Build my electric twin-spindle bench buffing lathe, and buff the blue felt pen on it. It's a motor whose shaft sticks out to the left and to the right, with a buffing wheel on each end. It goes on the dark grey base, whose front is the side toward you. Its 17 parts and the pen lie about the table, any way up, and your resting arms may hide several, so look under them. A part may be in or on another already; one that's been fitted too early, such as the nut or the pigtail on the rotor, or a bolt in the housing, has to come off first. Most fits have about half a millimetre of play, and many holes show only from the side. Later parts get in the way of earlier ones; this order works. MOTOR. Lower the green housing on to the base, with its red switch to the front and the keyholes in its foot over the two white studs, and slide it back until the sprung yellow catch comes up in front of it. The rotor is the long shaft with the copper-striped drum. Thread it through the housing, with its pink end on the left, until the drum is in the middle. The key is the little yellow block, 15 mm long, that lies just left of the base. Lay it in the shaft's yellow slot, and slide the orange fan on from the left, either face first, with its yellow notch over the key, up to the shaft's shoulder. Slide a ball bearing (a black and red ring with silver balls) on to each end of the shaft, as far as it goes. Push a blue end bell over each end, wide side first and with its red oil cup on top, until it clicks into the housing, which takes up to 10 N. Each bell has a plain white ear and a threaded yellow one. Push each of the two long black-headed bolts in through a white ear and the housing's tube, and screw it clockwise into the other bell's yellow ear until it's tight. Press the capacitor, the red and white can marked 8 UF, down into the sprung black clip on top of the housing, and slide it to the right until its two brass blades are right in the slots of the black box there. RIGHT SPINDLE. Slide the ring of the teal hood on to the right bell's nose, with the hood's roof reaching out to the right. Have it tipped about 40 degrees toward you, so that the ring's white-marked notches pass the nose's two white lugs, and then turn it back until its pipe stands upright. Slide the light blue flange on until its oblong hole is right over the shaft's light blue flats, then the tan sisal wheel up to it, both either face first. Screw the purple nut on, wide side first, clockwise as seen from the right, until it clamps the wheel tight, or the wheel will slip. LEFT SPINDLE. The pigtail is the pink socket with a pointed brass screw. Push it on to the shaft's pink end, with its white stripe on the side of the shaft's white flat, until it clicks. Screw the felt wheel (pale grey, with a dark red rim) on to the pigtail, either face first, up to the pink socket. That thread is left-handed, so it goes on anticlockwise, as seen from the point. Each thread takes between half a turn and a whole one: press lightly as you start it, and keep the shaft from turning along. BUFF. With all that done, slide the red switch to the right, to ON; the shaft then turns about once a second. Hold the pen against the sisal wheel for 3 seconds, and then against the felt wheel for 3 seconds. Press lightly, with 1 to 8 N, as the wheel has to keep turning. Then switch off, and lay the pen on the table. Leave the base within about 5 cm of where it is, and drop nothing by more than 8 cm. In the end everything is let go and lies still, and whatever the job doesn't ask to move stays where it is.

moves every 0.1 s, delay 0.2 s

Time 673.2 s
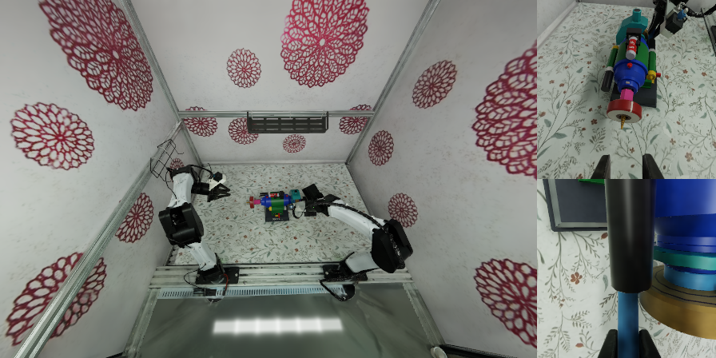C550 R544698361483588545496454589014 L447663361585549518520501402023

hold
hold
hold
hold
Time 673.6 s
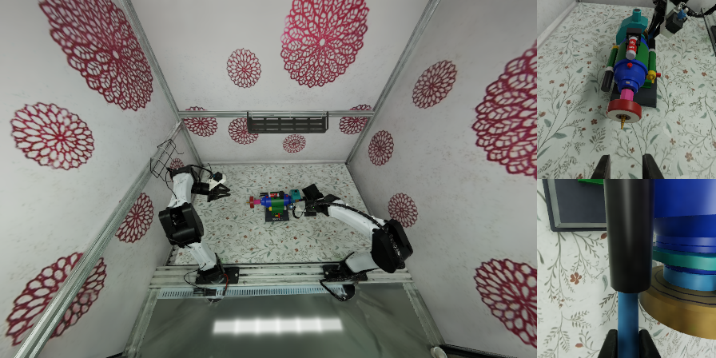C550 R544698361483588545496454588014 L447663361585549518520501402023

hold
hold
hold
hold
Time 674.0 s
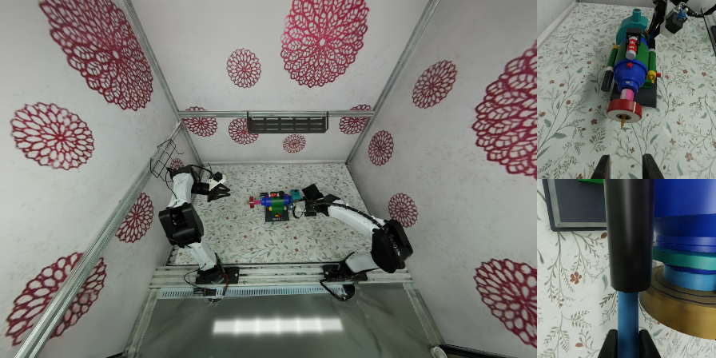C550 R544698361483588545496454588014 L447663361585549518520501402023

hold
hold
hold
hold
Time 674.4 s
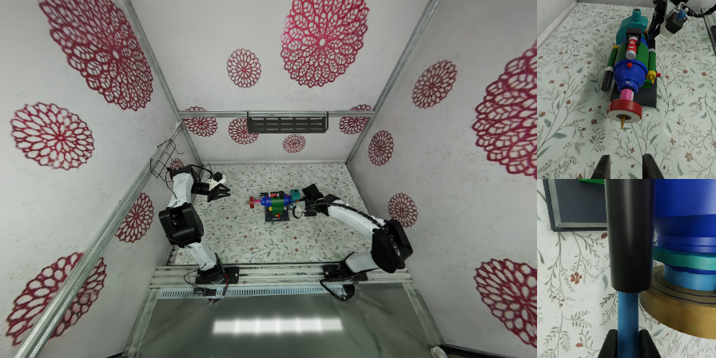C550 R544698361483588545496454589014 L447663361585549518520501402023

hold
hold
hold
hold
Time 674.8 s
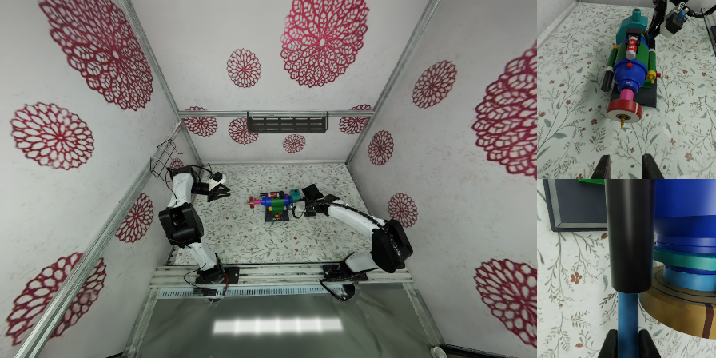C550 R544698361483588545496454589014 L447663361585549518520501402023

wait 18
R501504491
R501508483
R501512476
R503515471
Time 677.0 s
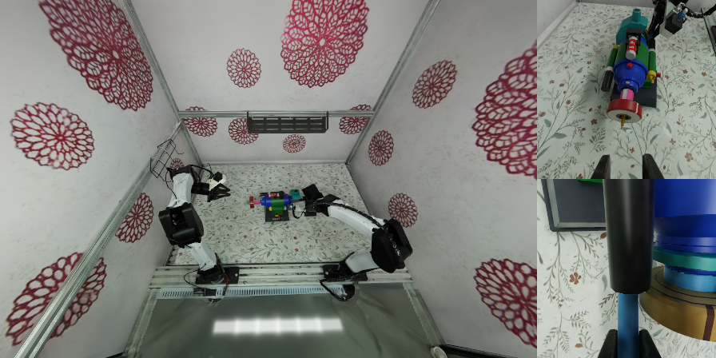C550 R544698361483587546497453588014 L447663361585549518520501402023

R504517474496500498490
R506520477493500496490
R509524478491500495490
R509524479491499495490
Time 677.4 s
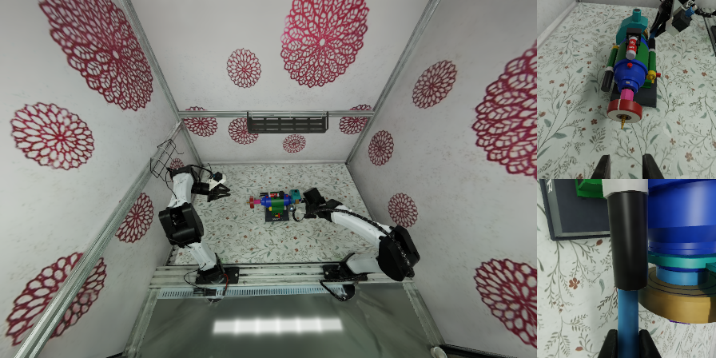C550 R542696359480583552499447585014 L447663361585549518520501402023

R508524479491499495490
R509524478490499494490
R509523478490499494490
R509521480490498494490
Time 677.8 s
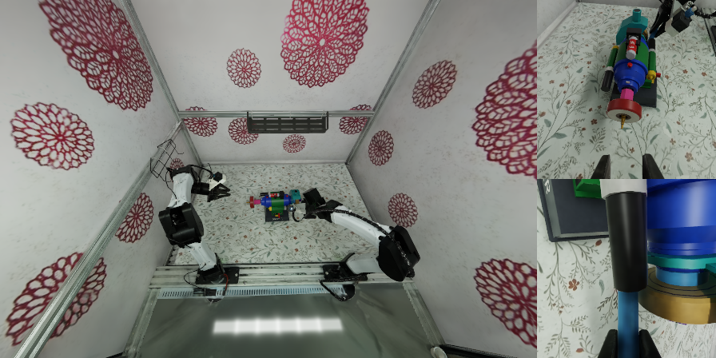C550 R542696359480582553500446584014 L447663361585549518520501402023

R508518482491498495490
R507514485492498496490
R505511487493499496490
R504507491495499497490
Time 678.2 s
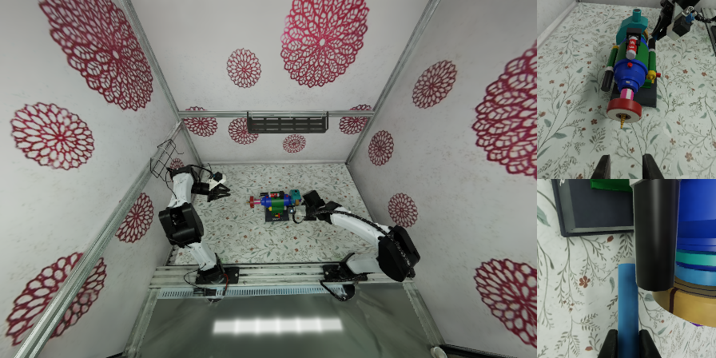C550 R544699356482585550499449586014 L447663361585549518520501402023

R502505494497499498490
R501503497
hold
hold
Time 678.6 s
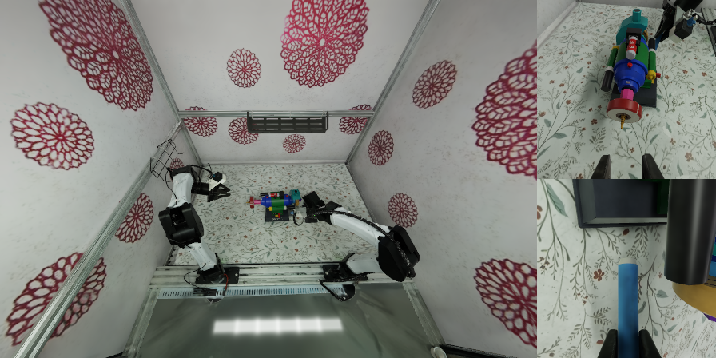C550 R545701354484587546497453588014 L447663361585549518520501402023

hold
hold
hold
hold
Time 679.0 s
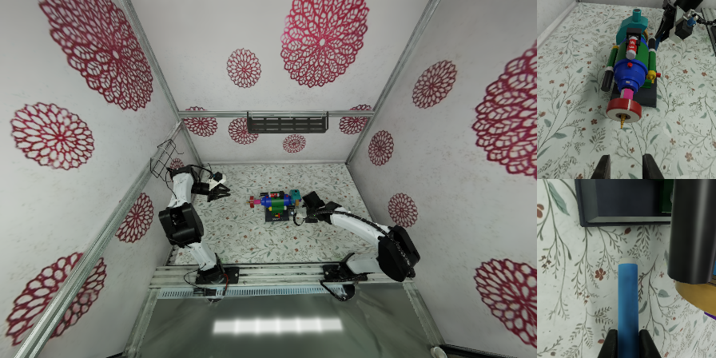C550 R545701354484587546497453588014 L447663361585549518520501402023

hold
hold
hold
hold
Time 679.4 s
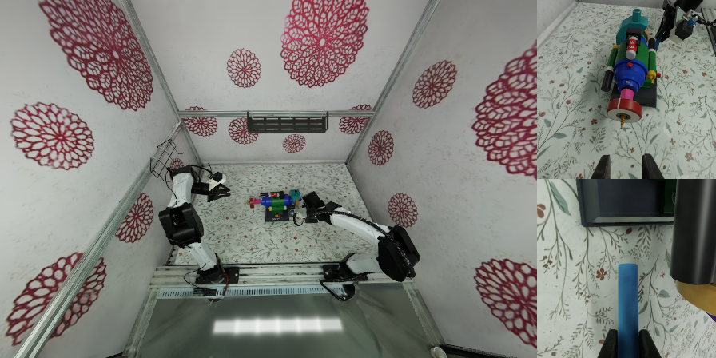C550 R545701354484587546497453588014 L447663361585549518520501402023

hold
hold
hold
hold
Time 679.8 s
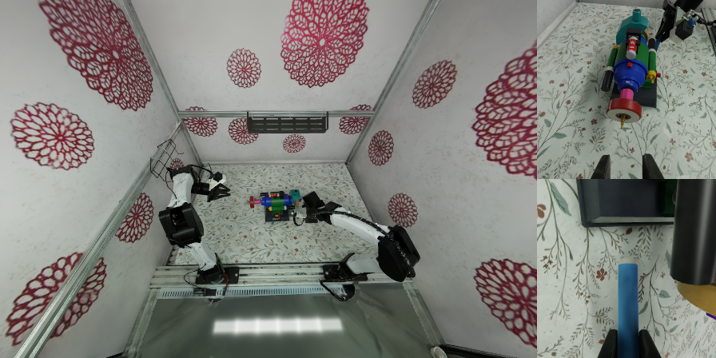C550 R545701354484587546497453588014 L447663361585549518520501402023

hold
hold
hold
hold
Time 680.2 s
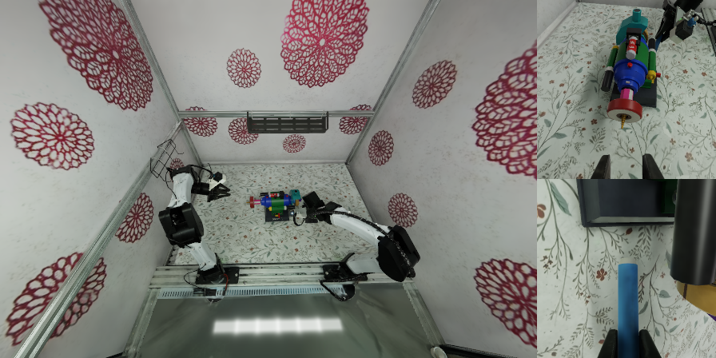C550 R545701354484587546497453588014 L447663361585549518520501402023

hold
hold
hold
hold
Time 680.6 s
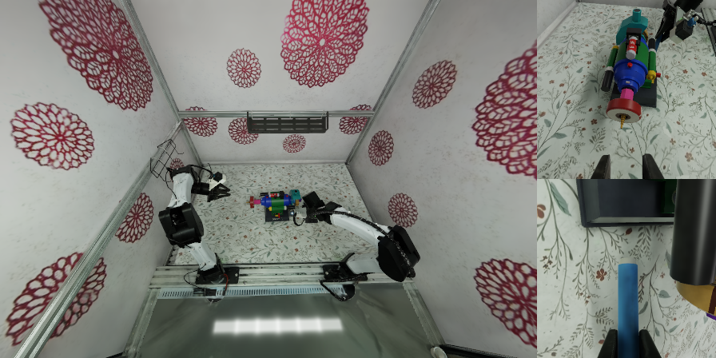C550 R545701354484587546497453588014 L447663361585549518520501402023

hold
hold
hold
hold
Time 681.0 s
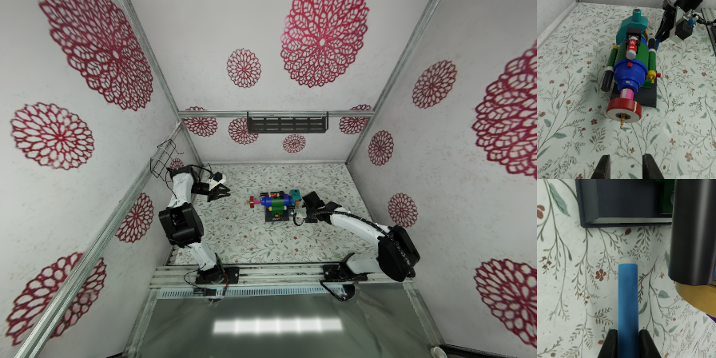C550 R545701354484587546497453588014 L447663361585549518520501402023

hold
hold
hold
hold
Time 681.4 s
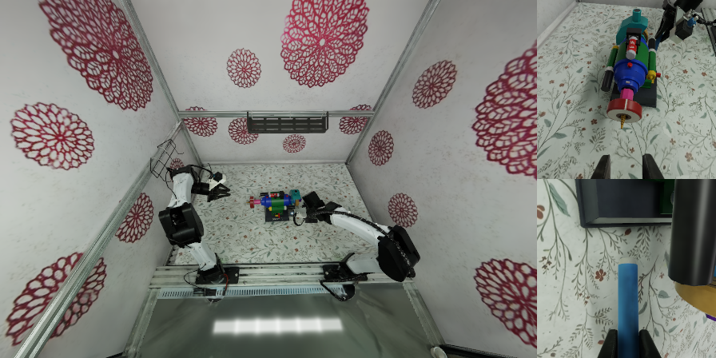C550 R545701354484587546497453588014 L447663361585549518520501402023

hold
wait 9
R504506497496499490490
R509512494493497481490
R512513487488498475490
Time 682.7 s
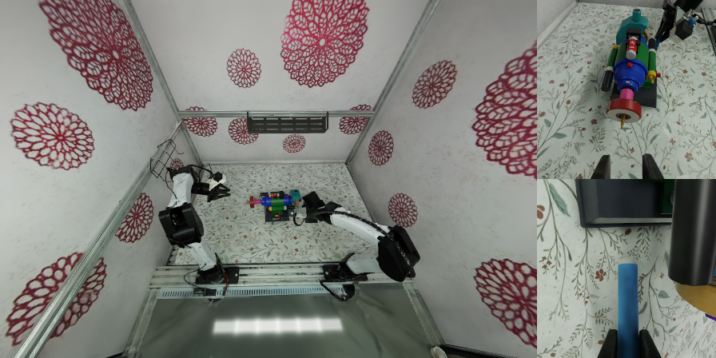C550 R545702354484588545496454588014 L447663361585549518520501402023

R515509482486500473490
R517495468482504474490
R519485454478507475490
R521467442478512479490
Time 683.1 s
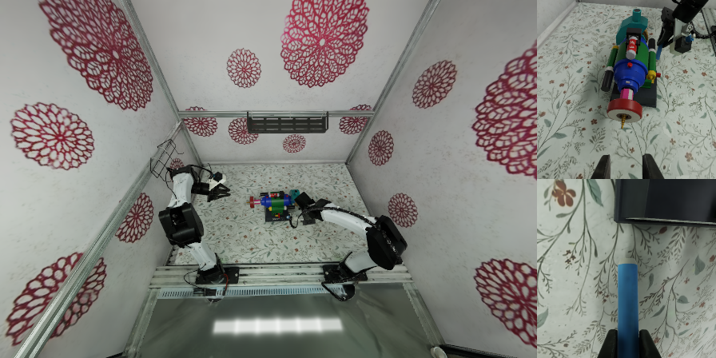C550 R544707349502594533483468593014 L447663361585549518520501402023

R522454434478515481490
R521451437482518485490
R518453441484519489490
R508461454489517493490
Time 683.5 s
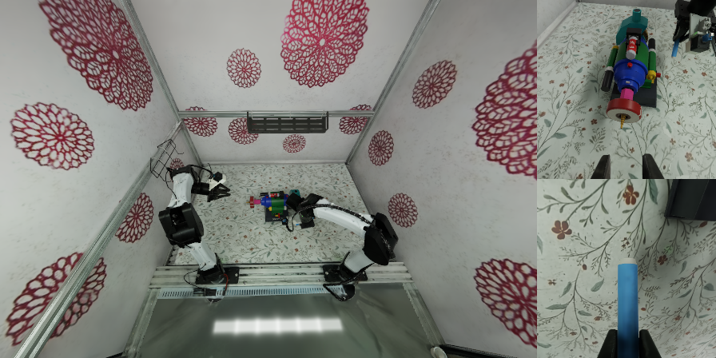C550 R543695336516597518487484598014 L447663361585549518520501402023

R497465465493515497490
R482475482498511501490
R473485494501508503490
R460498509505504505490
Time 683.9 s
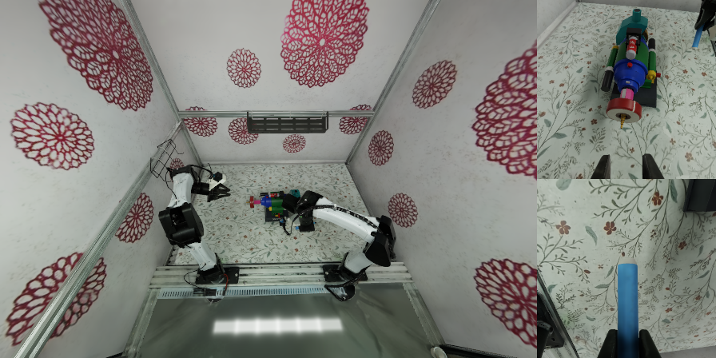C550 R538684327516598512498488599014 L447663361585549518520501402023

R448504520508502508490
R435510530513499511490
R426513536516497513490
R424517540518495513490
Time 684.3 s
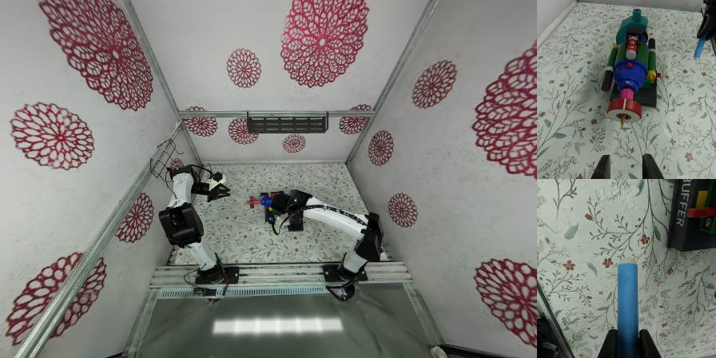C550 R522686330508598517499483599014 L447663361585549518520501402023

R423518543519494514490
R428518542519494513490
R431517540518494512490
R444510537515494510490
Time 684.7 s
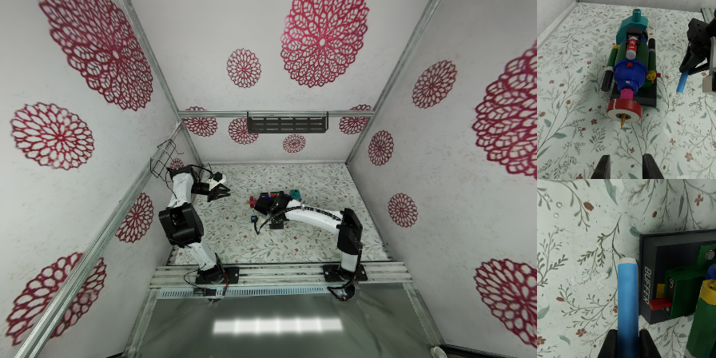C550 R498697340495595530495470595014 L447663361585549518520501402023

R456504535513495508490
R472491537510498506490
R481481540509501505490
R490481532507502504490
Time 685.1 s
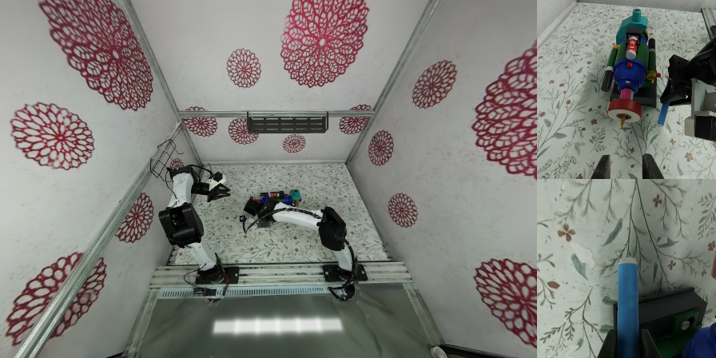C550 R483703347485591538491461592014 L447663361585549518520501402023

R499486523505503502490
R504494514503502499490
R503495509503502499490
R503495509503502499490
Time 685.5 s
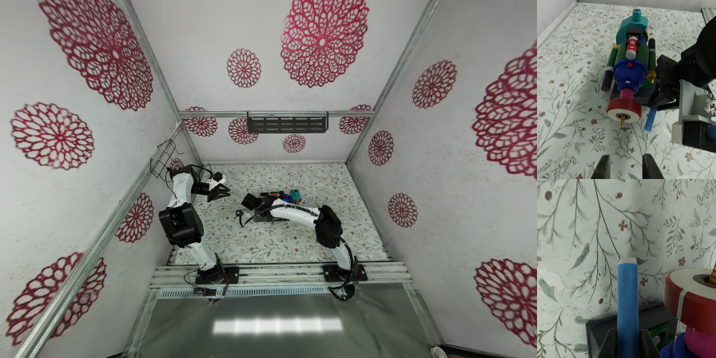C550 R480700353481589541493457590014 L447663361585549518520501402023

R503495509503502499490
R503495508
R503496506
R503499504
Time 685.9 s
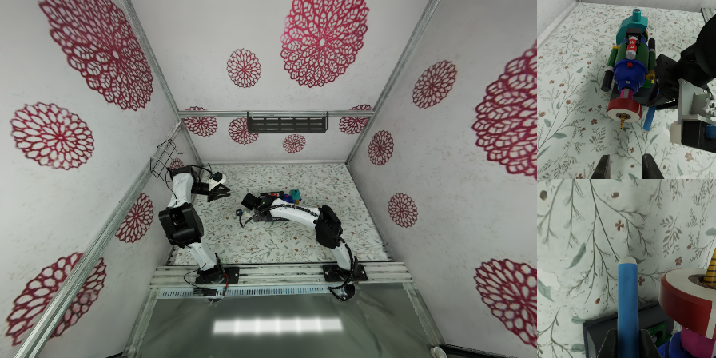C550 R480699354482588543494455589014 L447663361585549518520501402023

R503500501
R502502499
R502502498
R501501498
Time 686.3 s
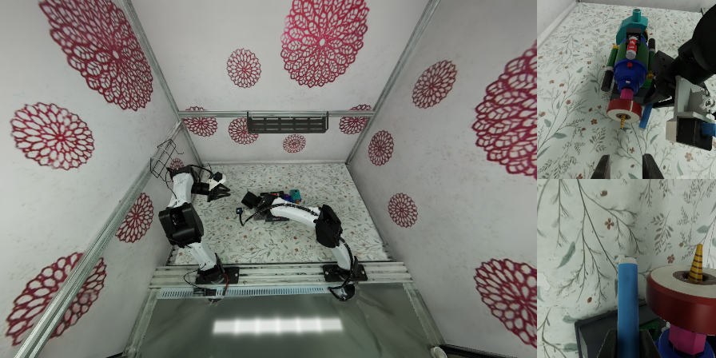C550 R480698355482588544495454589014 L447663361585549518520501402023

hold
hold
hold
hold
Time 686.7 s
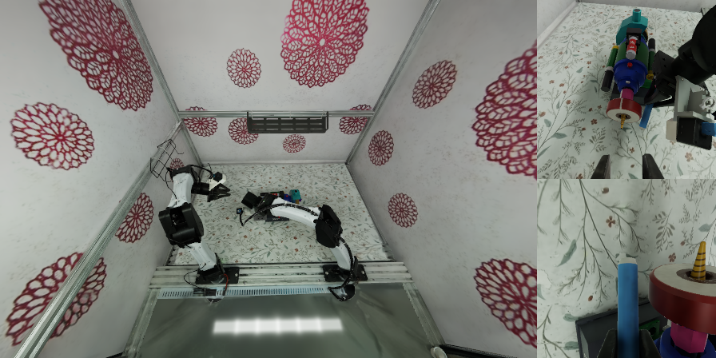C550 R480698355483588544494455589014 L447663361585549518520501402023

hold
hold
hold
hold
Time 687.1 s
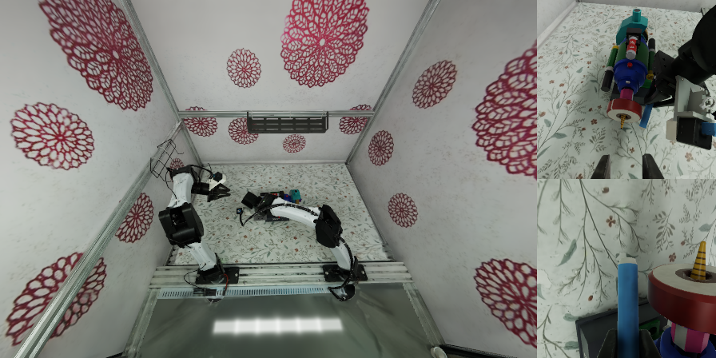C550 R480698355483588544494455589014 L447663361585549518520501402023

hold
hold
hold
hold
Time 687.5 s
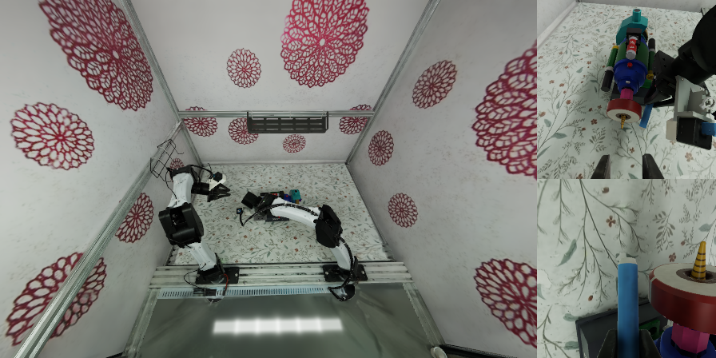C550 R480698355483588544494455589014 L447663361585549518520501402023

hold
hold
hold
hold
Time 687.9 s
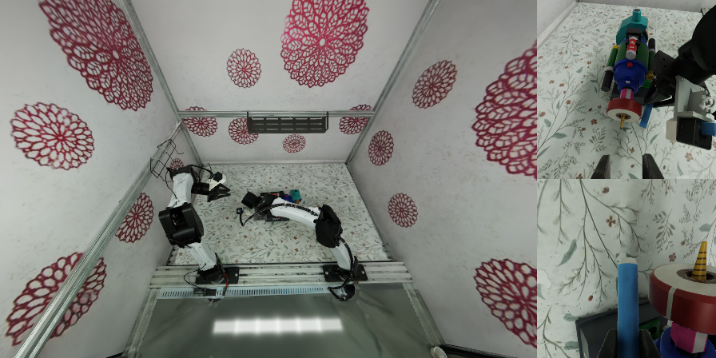C550 R480698355483588544494455589014 L447663361585549518520501402023

hold
hold
hold
hold
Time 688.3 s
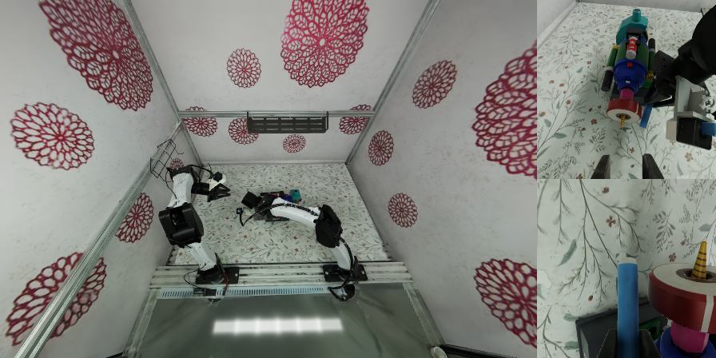C550 R480698355483588544494455589014 L447663361585549518520501402023

hold
hold
hold
hold
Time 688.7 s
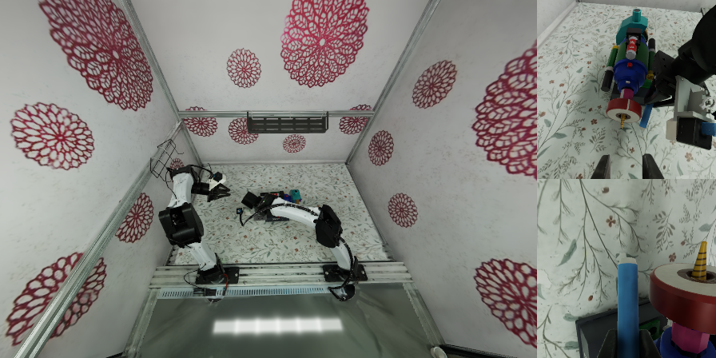C550 R480698355483588544494455589014 L447663361585549518520501402023

hold
hold
hold
hold
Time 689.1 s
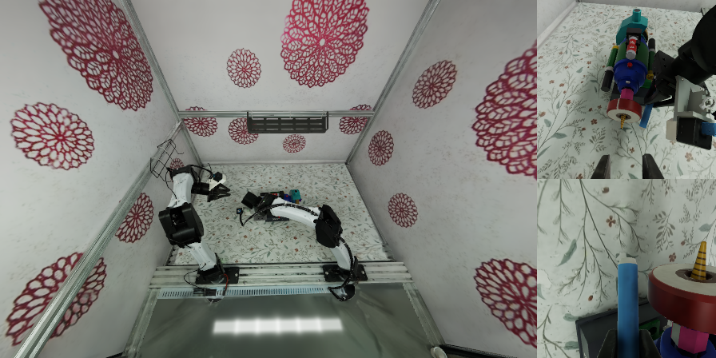C550 R480698355483588544494455589014 L447663361585549518520501402023

hold
hold
R500498504
R500495508
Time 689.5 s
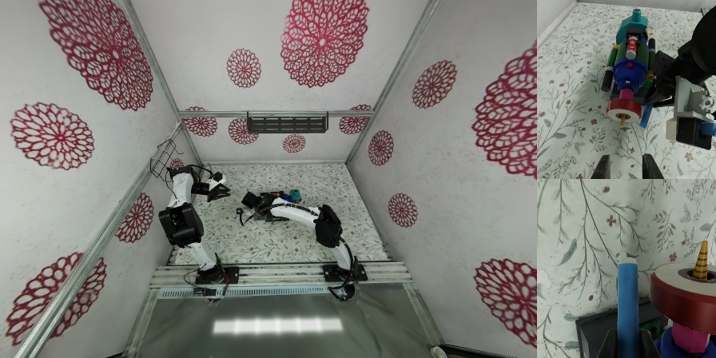C550 R481698355483588544494455589014 L447663361585549518520501402023

R499492511
R498490514501501501490
R497491512
R498495507
